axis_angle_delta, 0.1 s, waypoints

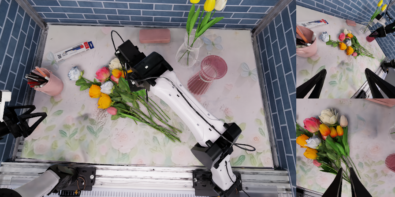R 374 22 159, 26 10 -96, 33 -94 -1, 17. L 236 380 196, 59 -59 -54, -35 -80 49, 92. Camera 146 -9 747, 26 0 -96, 3 -100 1

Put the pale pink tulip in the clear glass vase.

right position: 3.0 0.7 -3.9; rotation: 0.29 0.03 -0.96 1.3; gripper: 1.6
left position: 0.0 0.0 0.0; rotation: -0.29 0.76 -0.59 0.7
